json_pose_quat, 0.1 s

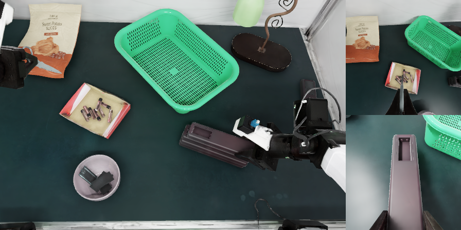R 237 -214 92, 28 59 -75, 92 -39 4, 47. L 336 267 303, 69 -29 -66, -25 -95 16, 4. Camera -7 6 728, 47 -5 -88, -1 -100 5
{"right": {"position": [0.237, -0.214, 0.092], "rotation": [0.179, -0.777, -0.521, -0.303], "gripper": 0.047}, "left": {"position": [0.336, 0.267, 0.303], "rotation": [0.124, 0.908, -0.086, 0.392], "gripper": 0.004}}

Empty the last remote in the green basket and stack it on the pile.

{"right": {"position": [0.237, -0.207, 0.086], "rotation": [0.217, -0.768, -0.514, -0.315], "gripper": 0.000}, "left": {"gripper": 0.000}}
